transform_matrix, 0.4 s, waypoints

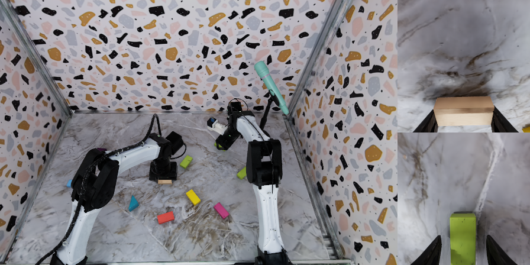R 531 -206 25, 21 27 -94, 80 -60 1, 54. L 346 46 20, 0 0 -100, 0 -100 0, 58. Camera -129 -63 897, 64 -3 -77, -2 -100 3
right matrix: 0.560 0.803 0.207 0.531 0.757 -0.597 0.265 -0.206 0.336 0.008 -0.942 0.025; gripper: 0.054
left matrix: 1.000 0.000 -0.001 0.346 0.000 -1.000 -0.001 0.046 -0.001 0.001 -1.000 0.020; gripper: 0.058

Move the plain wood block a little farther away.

right matrix: 0.563 0.799 0.210 0.531 0.753 -0.601 0.267 -0.205 0.339 0.008 -0.941 0.021
left matrix: 1.000 0.002 -0.002 0.346 0.002 -1.000 -0.001 0.046 -0.002 0.001 -1.000 0.020; gripper: 0.048
